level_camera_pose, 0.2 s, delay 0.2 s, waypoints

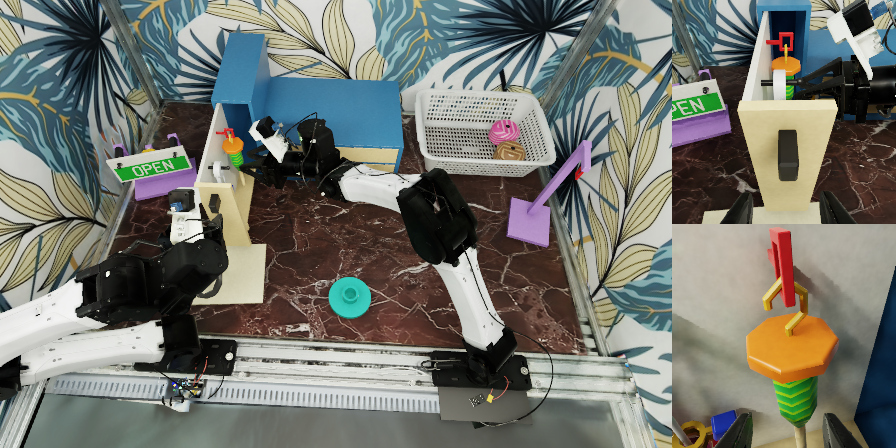R -181 682 576, -96 20 21, 23 8 97, 39. L -220 604 371, 2 34 94, 100 -1 -2, 37. Camera 848, 2 86 52, 100 -2 0
R455671394404520521523508597039 L445651343502534594600499498037

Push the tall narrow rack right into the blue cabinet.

R458667393404517522523504597040 L445651343502534594600500498037
